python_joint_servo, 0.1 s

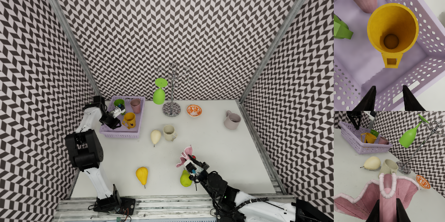R joints 63 62 13 40 25 -26, 214 -48 168, 79 59 -16, 59 -64 49, 18. L joints 19 110 93 -58 18 50, 415 396 118, 32 -21 -92, -55 -84 1, 42. Camera -69 44 879, 63 5 -77, 9 -100 1
right.servo_j([1.092, 1.076, 0.225, 0.691, 0.439, -0.452])
right.gripper.move(0.018)
left.servo_j([0.331, 1.928, 1.617, -1.004, 0.313, 0.879])
left.gripper.move(0.042)

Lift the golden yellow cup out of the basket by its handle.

right.gripper.move(0.000)
left.servo_j([0.331, 1.925, 1.604, -0.975, 0.338, 0.891])
